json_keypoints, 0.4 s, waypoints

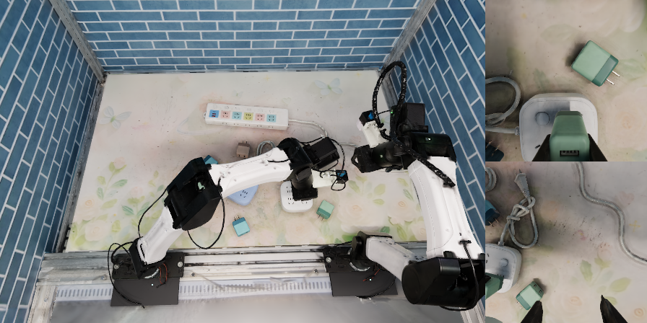R 239 -305 191, 39 11 -91, 25 -97 0, 48. L 185 -163 89, 0 -34 -94, -100 0 0, 26. Camera -131 50 901, 46 -3 -89, -3 -100 1
{"right": {"points": [191.8, -318.0, 300.4, 230.4, -272.5, 191.0, 247.7, -338.3, 190.8]}, "left": {"points": [184.6, -122.9, 201.6, 161.7, -163.2, 88.6, 207.7, -163.2, 88.6]}}

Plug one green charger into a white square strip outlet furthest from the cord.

{"right": {"points": [191.8, -318.0, 300.5, 230.5, -272.9, 190.9, 247.5, -337.9, 190.8]}, "left": {"points": [184.4, -124.3, 196.7, 174.6, -163.8, 83.4, 194.6, -163.7, 83.4]}}
